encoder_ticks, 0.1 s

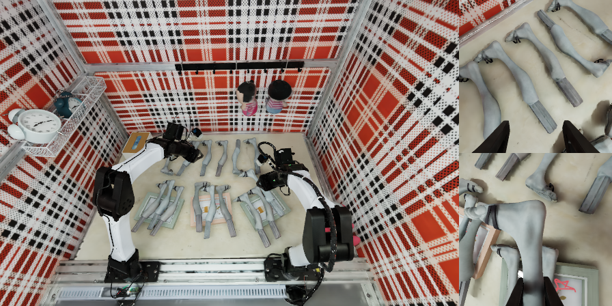R joints 4 83 57 -41 -26 -18, 319 -213 123, 32 46 -83, 48 -83 -27, 21. L joints -19 116 96 -33 17 18, 484 83 143, 44 -47 -77, -69 -72 5, 53. Camera -128 -83 876, 64 1 -77, -1 -100 -2
2089,2988,2695,1577,1750,1847,21,1836,3366,3135,1673,2247,2248,53

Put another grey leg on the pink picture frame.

2077,2903,2550,1784,1923,1819,2,1858,3495,3261,1635,2095,2084,54
